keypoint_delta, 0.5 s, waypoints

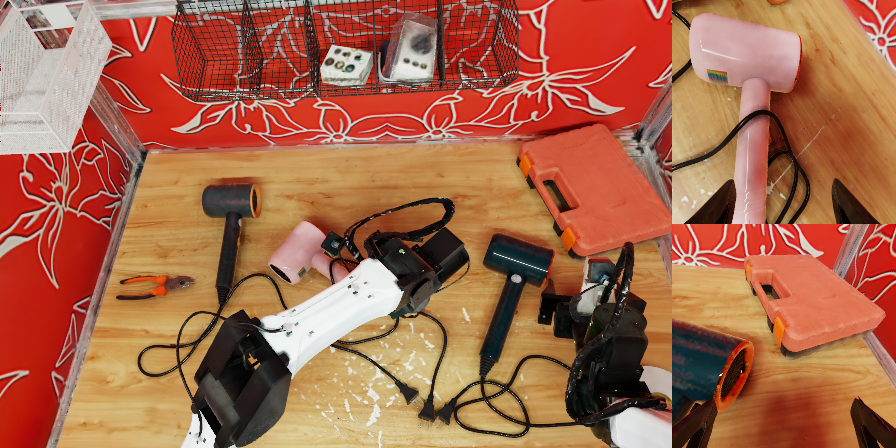R 336 779 328, 22 41 88, 97 -13 -19, 96. L -29 765 377, -38 73 57, 59 -29 76, 68. Camera 860, -9 85 52, 99 10 0

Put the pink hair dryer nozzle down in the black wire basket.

L495502497481500492487489495
